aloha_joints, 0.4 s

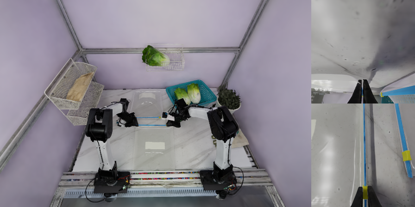R joints 25 114 72 -28 -34 -58, 340 -39 38, 1 63 -78, 100 -3 -1, 7. L joints -5 112 72 -48 29 -95, 345 190 29, -3 -49 -87, 100 -3 -2, 2. Camera -162 52 874, 65 0 -76, -1 -100 -1
[-0.090, 1.962, 1.264, -0.832, 0.508, -1.659, 0.02, 0.432, 1.989, 1.250, -0.493, -0.596, -1.010, 0.07]

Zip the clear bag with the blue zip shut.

[-0.092, 1.963, 1.263, -0.831, 0.501, -1.653, 0.00, 0.422, 1.966, 1.227, -0.516, -0.582, -1.022, 0.02]
